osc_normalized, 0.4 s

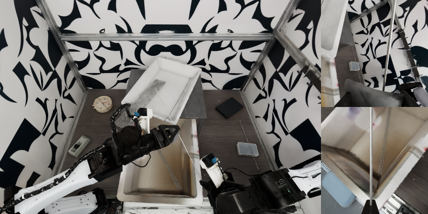R 40 -109 287, 42 49 -77, 59 -79 -18, 1. L 191 0 378, 55 -81 -19, -26 -39 88, 61. Camera -106 48 903, 61 -1 -79, 0 -100 1

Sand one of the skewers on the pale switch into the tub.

[0.004, -0.001, 0.000, 0.003, -0.004, -0.004, 1.00, 0.234, 0.141, 0.144, -0.002, -0.001, 0.002, -0.25]
